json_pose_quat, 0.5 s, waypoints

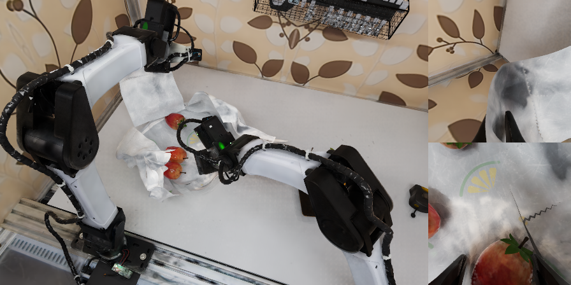R 314 143 28, 46 34 -82, 60 -80 0, 73. L 471 358 238, 68 41 -61, -62 -14 -77, 13. Camera -117 3 710, 57 18 -80, 30 -95 0
{"right": {"position": [0.314, 0.143, 0.028], "rotation": [0.096, -0.906, -0.300, -0.283], "gripper": 0.073}, "left": {"position": [0.471, 0.358, 0.238], "rotation": [0.403, -0.735, 0.517, -0.176], "gripper": 0.013}}

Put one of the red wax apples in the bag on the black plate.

{"right": {"position": [0.313, 0.141, 0.026], "rotation": [0.090, -0.908, -0.301, -0.278], "gripper": 0.047}, "left": {"rotation": [0.405, -0.732, 0.517, -0.179], "gripper": 0.000}}
